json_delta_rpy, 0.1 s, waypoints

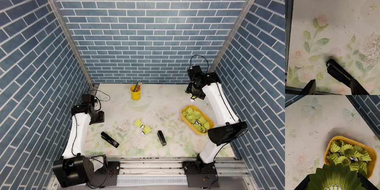R 377 -290 301, 40 -33 -86, -57 -82 5, 63. L 247 348 189, 30 5 -95, 17 -99 0, 52. Camera -122 62 883, 64 0 -77, 0 -100 0

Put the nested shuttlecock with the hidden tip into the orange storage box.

{"right": {"position": {"x": -4.3, "y": -72.7, "z": -20.3}, "rotation": {"roll": -2.0, "pitch": -5.3, "yaw": -10.9}, "grip": 0.26}, "left": {"position": {"x": 0.4, "y": 0.2, "z": 0.2}, "rotation": {"roll": 0.3, "pitch": 0.2, "yaw": 0.3}}}
